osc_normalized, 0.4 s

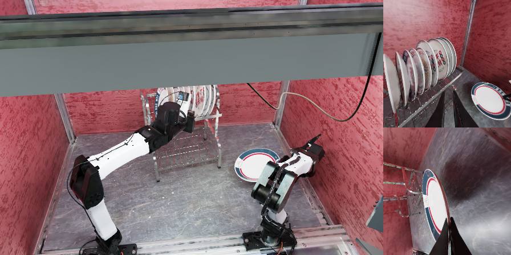R 234 -396 151, 69 27 -67, -39 -65 -66, 5. L 329 -36 406, 83 -54 -17, -54 -84 1, 14. Camera -629 64 1076, 79 -8 -61, -11 -99 0

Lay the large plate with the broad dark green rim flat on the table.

[-0.029, 0.067, -0.278, 0.169, 0.049, -0.062, 1.00, 0.143, -0.142, 0.044, -0.006, -0.009, 0.022, 0.68]
